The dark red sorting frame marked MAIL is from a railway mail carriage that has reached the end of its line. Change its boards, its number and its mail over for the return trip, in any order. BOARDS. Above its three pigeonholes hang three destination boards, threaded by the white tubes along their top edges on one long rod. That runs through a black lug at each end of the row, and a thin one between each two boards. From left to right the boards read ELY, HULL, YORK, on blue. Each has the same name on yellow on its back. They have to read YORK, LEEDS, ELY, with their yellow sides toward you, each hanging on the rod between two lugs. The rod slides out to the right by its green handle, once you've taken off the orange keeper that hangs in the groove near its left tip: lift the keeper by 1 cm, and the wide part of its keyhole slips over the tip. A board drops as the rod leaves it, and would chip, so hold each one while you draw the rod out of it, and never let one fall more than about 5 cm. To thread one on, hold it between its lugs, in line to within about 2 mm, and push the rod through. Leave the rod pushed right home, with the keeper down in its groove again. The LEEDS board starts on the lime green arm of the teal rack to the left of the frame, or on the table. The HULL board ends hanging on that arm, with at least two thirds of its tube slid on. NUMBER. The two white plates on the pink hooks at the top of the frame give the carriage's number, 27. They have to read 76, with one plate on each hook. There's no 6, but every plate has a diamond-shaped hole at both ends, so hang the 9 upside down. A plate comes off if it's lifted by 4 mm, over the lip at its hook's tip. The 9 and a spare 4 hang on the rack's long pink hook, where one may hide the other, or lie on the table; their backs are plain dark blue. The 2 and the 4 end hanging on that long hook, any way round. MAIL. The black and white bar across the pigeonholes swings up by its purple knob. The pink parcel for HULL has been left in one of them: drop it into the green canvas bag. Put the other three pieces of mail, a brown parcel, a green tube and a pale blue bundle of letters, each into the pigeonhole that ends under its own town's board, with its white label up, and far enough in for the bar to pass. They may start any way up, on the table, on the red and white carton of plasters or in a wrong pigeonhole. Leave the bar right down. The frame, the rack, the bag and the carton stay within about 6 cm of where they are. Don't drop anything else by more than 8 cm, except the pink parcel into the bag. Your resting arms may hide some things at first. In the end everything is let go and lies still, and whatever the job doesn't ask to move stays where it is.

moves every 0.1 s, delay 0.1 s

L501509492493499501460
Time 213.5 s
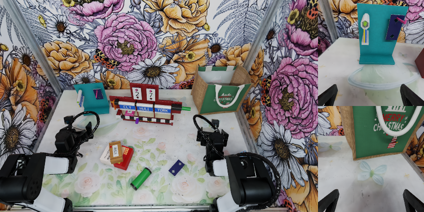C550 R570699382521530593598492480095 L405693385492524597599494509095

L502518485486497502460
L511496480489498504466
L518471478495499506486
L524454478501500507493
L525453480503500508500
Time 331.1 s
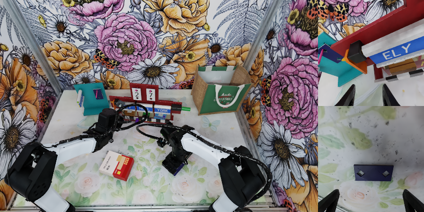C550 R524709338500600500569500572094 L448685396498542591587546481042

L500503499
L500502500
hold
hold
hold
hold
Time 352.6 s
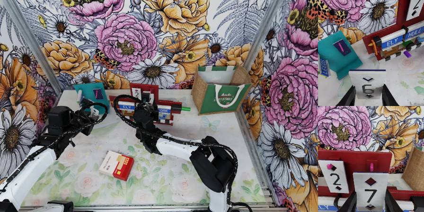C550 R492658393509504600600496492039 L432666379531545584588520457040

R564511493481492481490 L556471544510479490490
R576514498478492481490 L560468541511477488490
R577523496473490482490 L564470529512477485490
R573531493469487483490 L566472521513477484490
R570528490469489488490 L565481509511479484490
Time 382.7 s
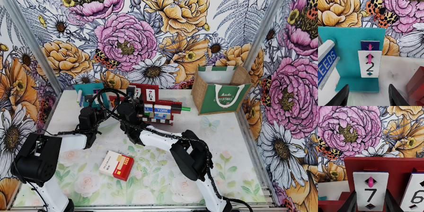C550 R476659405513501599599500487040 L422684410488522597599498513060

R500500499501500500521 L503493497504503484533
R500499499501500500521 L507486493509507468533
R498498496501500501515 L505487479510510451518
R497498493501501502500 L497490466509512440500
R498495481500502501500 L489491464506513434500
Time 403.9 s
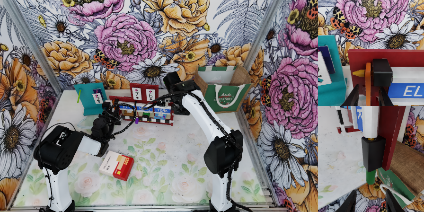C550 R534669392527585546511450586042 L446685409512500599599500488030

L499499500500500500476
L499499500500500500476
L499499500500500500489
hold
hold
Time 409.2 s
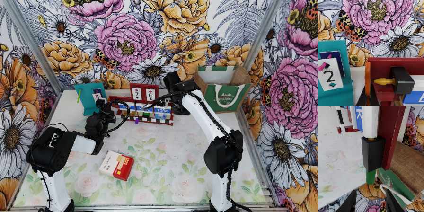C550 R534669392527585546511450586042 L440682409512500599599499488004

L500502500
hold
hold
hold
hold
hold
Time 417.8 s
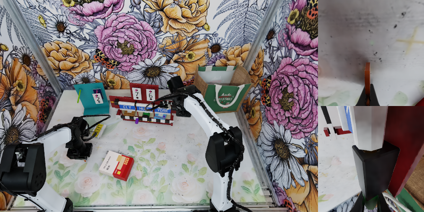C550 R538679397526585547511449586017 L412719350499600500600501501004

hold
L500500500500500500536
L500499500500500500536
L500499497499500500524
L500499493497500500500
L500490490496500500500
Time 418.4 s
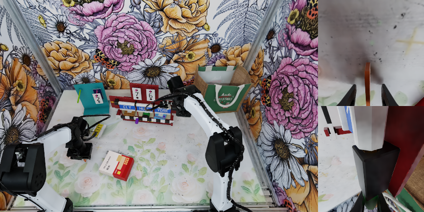C550 R538679397526585546511450586017 L412719350499600500600501501039

L500482488496500500500
L503470502502504498500
L507463514508507496500
L517461527521519491525
L526462534531530487525
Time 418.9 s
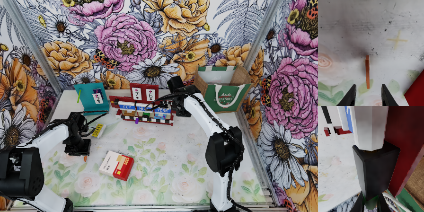C550 R538679397526585546511450586017 L413710353501600505600499498044

L533461537542541486514
L538461541549547486500
L538466546552550489500
L538467553555552492500
L537466555559552497500
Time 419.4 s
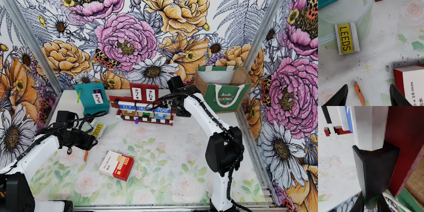C550 R538679397526585546511450586017 L424696365529584546588495453063

L537463553562551501500
L535459544565549505500
L533455536568546509500
L530454524570543512500
L528456515572541514500
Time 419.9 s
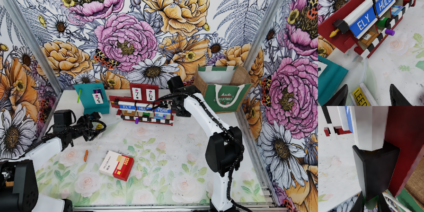C550 R538679397526585546511450586017 L435686382562545565551540424063

L525463512571538516500
L523469512571535516500
L522483515564531515500
L522490518559528514500
L519498519548522512500
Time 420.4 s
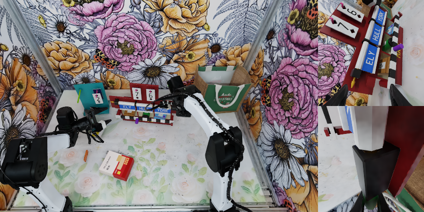C550 R538679397526585546511450586017 L444679392585509552512593465063

L517506518539517510500
L520509513527513506500
L525510509519510504500
L525506503512507503500
L521504501508505502500
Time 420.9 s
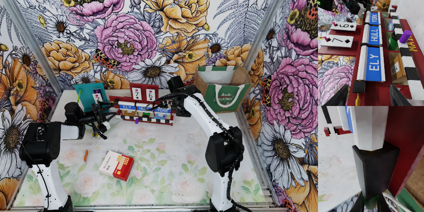C550 R538679397526585546511450586017 L449681399591501540502600494063

L512503500505503501500
L506506501503501501500
L503509500
L503510500
L503510500
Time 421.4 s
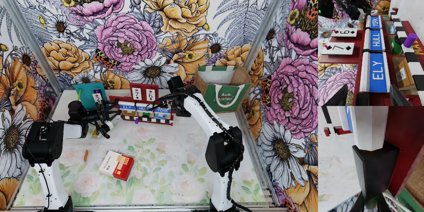C550 R538679397526585546511450586017 L452679399593500538501600499063

L503510500
L503508500
L502505500
L501502499
hold
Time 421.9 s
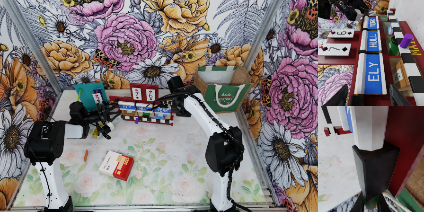C550 R538679397526585546511450586017 L453681399593500537500600500063

hold
L500502499
L500502499
L500502499
L500502499
L500502499
L500502499
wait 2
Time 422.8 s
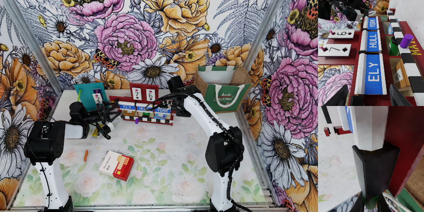C550 R538679397526585546511450586017 L453681399593500537500600500063

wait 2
L509502506
L518503512499499499500
L523502514
L522496516
L518488514502498499500
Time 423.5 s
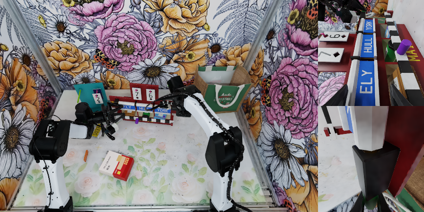C550 R538679397526585546511450586017 L460685401593501536500600498063

L515485514503499499500
L510488511
L504493509
L500496507
L498496506
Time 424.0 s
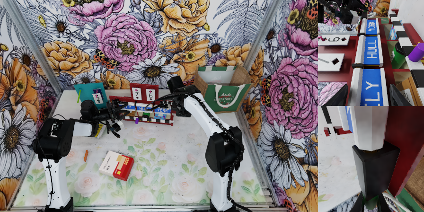C550 R538679397526585546511450586017 L465682403594500535500600501063

L499495506
L499494506
L499495505
L499497503
L499499502
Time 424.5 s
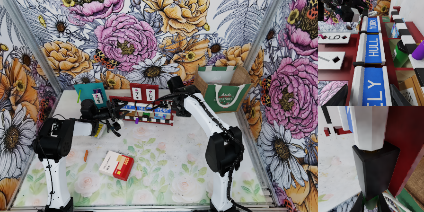C550 R538679397526585546511450586017 L465681404593499536500600501063

hold
L499499500500500500480
L500500500500500500480
L500500499500500500489
L500499499500500500491
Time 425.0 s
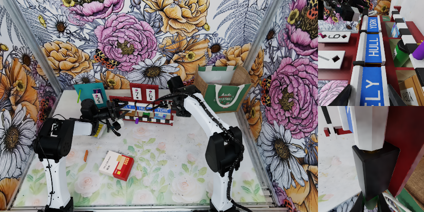C550 R538679397526585546511450586017 L465681404593499536501600500054

L500499500500500500491
L500499500500500500490
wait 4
R506499501501499500490
R512499501
R518499500
R524499499
R531498498
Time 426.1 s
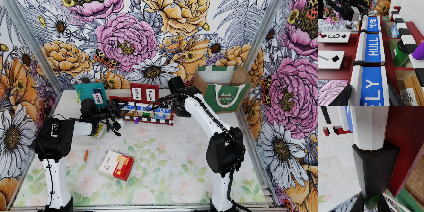C550 R538679397525584548511449585018 L465681404593500536501600500054

R534499498
R534498498500499498490
R533498498
R535498498
R538498497501500497490
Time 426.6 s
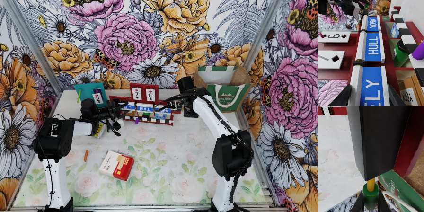C550 R546679396522585548511449586018 L465681404593500536501600500054

R542498497501500496490
R546498496501501495490
R547498496500501495490
R547498495500501495490
R548498495500501494490
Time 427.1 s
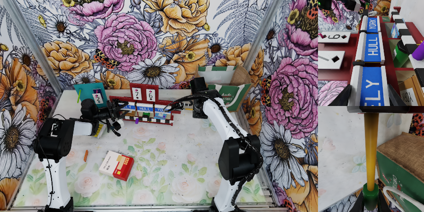C550 R556679395520585548511449585018 L465681404593500536501600500054

R549497494500502494490
R547498494500503494490
R546498493500504494490
R540498493500504494490
R537497493500505493490
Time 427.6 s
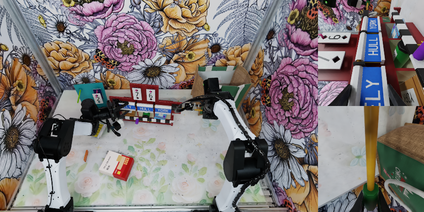C550 R565679394519586548510450586018 L465681404594499535501600500054

R536497493500506492490
R535497493500506492490
R535497493500506491490
R535497493499507491490
R536497493499507491490
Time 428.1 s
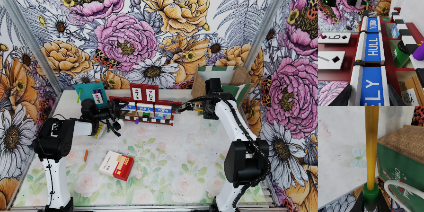C550 R566679394516586549510449586017 L465681404594499535501600500054

R536497493499507491490
R535497493499507491490
R535497493499507491490
R528497493499508489490
R521497493498509488490
R517497494499508488490
R514496496499507487490
R523496496499507488490
R532497495499506489490
R538497493499507490490
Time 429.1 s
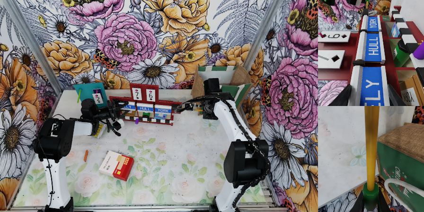C550 R566679393519585549511449585018 L465681404593499536501600500054

R545497492499508490490
R541497492499507490490
R541497492499508490490
R540497492499508490490
R540497492499508489490
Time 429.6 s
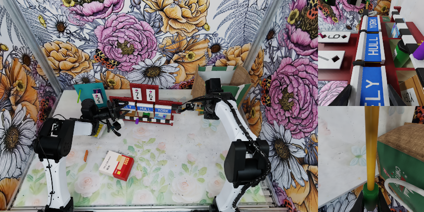C550 R566679393518586549510449586018 L465681404593499536501600500054

R540497492499508489490
R540497492499508489490
R541497492499508489490
R540497492499508489490
R533497492498509488490
R526497492498510488490
R522497494499509487490
R517496495499507487490
R525496495499507487490
R533496494499507488490
R539497492499508489490
